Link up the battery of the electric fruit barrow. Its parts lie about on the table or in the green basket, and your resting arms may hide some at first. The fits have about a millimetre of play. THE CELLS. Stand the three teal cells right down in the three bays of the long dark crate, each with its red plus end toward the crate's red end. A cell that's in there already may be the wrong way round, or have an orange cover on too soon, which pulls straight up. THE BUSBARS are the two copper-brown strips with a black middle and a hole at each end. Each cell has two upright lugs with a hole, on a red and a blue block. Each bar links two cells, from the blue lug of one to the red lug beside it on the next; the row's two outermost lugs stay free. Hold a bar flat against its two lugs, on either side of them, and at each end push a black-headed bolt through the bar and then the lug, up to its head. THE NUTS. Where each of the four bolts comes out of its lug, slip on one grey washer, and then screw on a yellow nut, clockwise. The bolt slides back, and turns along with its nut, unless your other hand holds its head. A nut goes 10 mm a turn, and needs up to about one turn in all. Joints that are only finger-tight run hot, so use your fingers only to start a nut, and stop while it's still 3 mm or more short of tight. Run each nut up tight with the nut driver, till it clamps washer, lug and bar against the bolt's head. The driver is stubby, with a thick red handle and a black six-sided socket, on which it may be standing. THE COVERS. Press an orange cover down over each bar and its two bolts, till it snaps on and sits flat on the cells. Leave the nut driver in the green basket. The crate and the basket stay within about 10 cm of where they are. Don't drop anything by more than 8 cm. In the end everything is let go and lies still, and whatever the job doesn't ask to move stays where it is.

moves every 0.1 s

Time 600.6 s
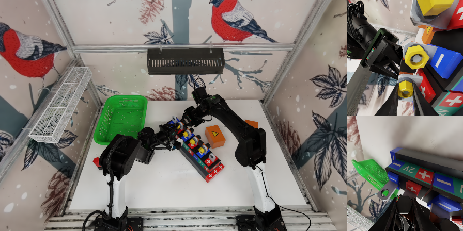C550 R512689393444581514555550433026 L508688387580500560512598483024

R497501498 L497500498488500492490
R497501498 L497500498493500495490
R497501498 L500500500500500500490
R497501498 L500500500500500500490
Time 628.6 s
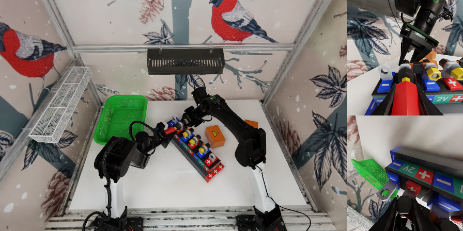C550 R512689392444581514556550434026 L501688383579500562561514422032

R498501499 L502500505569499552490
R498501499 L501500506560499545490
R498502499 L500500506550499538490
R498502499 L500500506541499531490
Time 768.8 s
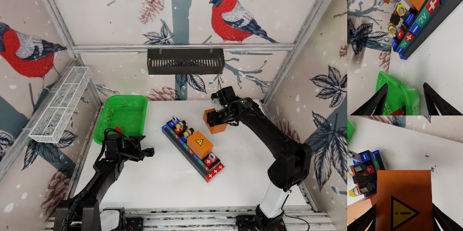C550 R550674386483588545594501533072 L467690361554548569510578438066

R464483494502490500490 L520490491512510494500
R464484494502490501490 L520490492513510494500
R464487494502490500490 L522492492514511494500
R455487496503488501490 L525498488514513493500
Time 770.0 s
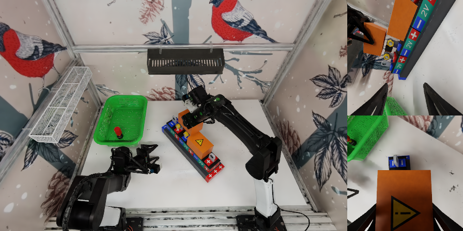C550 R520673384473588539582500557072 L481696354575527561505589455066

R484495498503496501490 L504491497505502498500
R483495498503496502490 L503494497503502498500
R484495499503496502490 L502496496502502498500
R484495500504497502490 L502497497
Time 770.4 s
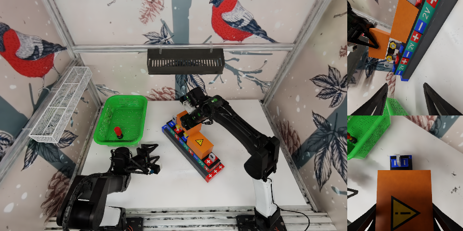C550 R519675383472588538581500559072 L482694354576524560505590457066

R482496501503497502490 L501499498
R481498501503497502490
R484497501503497502490
R488498499502498502490
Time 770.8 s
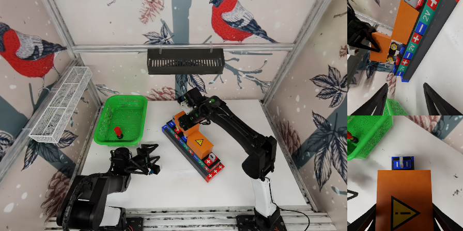C550 R516676383472588538580500560072 L482694353577523560506591458066

R490494499503498503490
R491491499503498503490
R491491499503498503490
R492491499503499502490
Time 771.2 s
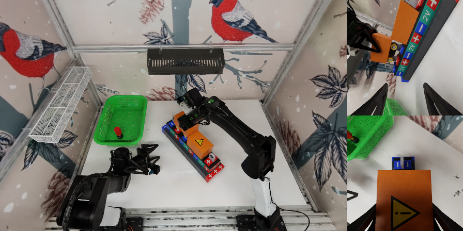C550 R515676383471588538580500561072 L482694353577523560506591458066

R493491499503499502490
R495492499503499502490
R498493501
R501494501
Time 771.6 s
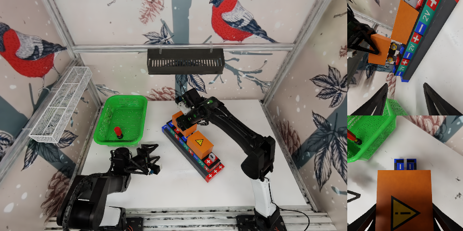C550 R513676383470587539579500562072 L482694353577523560506590458066

R502495500
R503495499
R503495499
R503495499
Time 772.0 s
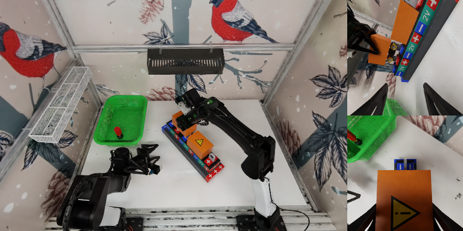C550 R513676383469587539579500562072 L482694353577523560506590458066

R502495499
R502496500
hold
hold
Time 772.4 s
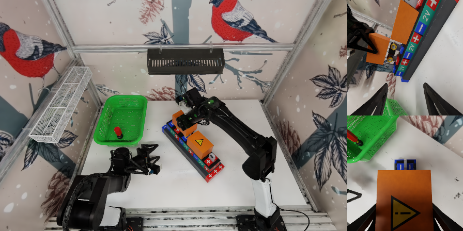C550 R513674383469586540579500562072 L482694353577523560506590458066

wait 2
R502504501
R504508501501501499490
R503514501
R501516501
R499513504
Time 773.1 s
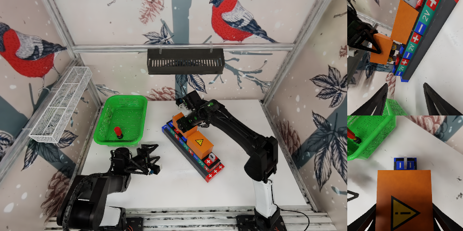C550 R514678382469586540579500562072 L482694353577523560506590457066

R500513503
R501514501
R501516501
R500519501
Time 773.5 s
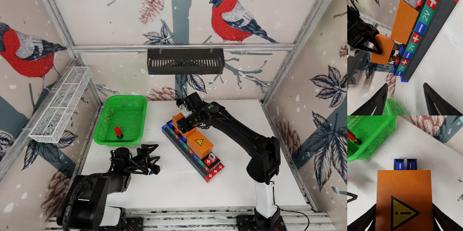C550 R514679383467585542579500562072 L482694353577523560506590457066

R501521501
R501522501
R501517501
R500512501
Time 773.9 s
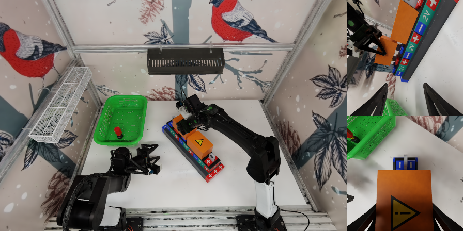C550 R514682383468585541579500562072 L482694353577523560506590457066

R501510501
R501510500
R501510500
R501510500
R501509500
R501508501
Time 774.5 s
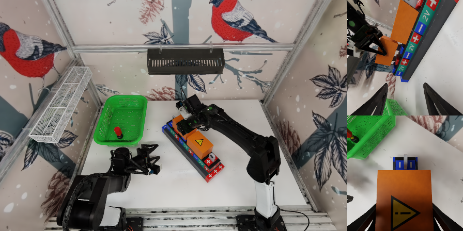C550 R514682383468585541579500562072 L482694353577523560506590457066

R501508500
R501508500
R501507500
R500506500
R500505500
R500505501
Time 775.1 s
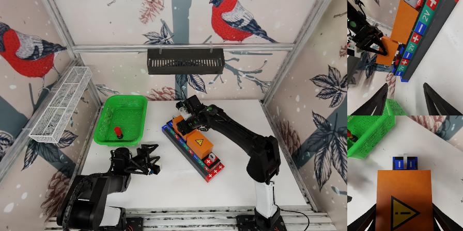C550 R514683383469585541579499562072 L482694353577523560506590457066

R501504501
R500503500
hold
hold
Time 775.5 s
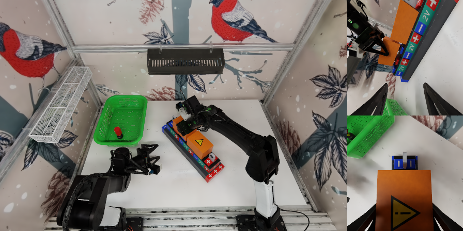C550 R514685383469586541579499562072 L482694353577523560506590457066

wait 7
R501503500
R502509501500499501490
R502515501
R502519501
R502516502
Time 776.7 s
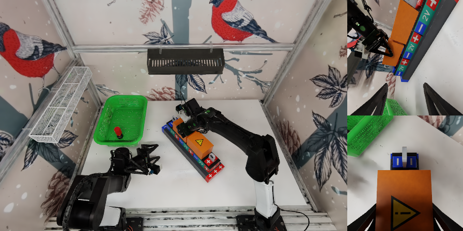C550 R514689383470586541579499562072 L482694353577523560506590457066

R502515501
R502516501
R501520500
R502524501
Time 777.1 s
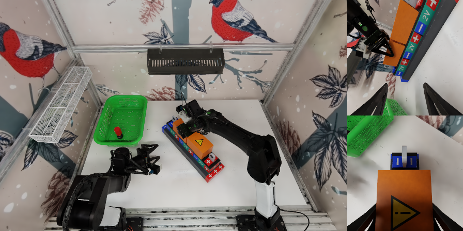C550 R514690383468585542579499562072 L482694353577523560506590457066

R502526501
R501528501
R502530501
R502531501498500498490
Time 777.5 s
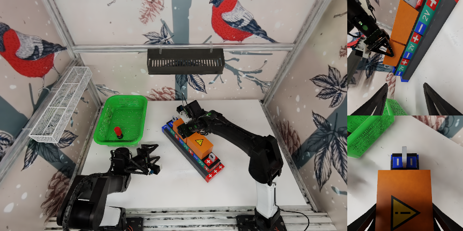C550 R514690383467584543579499562072 L482694353577523560506590457066

R502532500500500500490
R503533500503500502490
R503535500
R502536500
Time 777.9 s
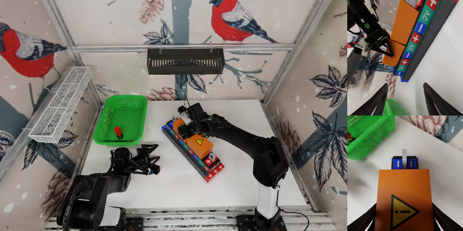C550 R514689383463580548579500562072 L482694353577523560506590457066

R502538500494500495490
R502539501490500492490
R501541501487500490490
R501541501486499488490
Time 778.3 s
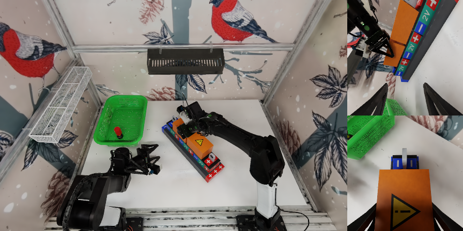C550 R514690384466583544579500562072 L482694353577523560506590457066

R502541500489500491490
R503543499491500493490
R503545498496499496490
R503546497499499499490
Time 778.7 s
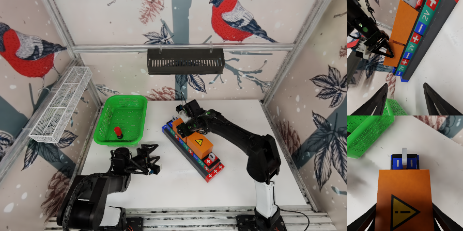C550 R513690384467584543579500562072 L482694353577523560506590457066

R503546497
R503546498497499497490
R503548499494500495490
R503549498494500495490
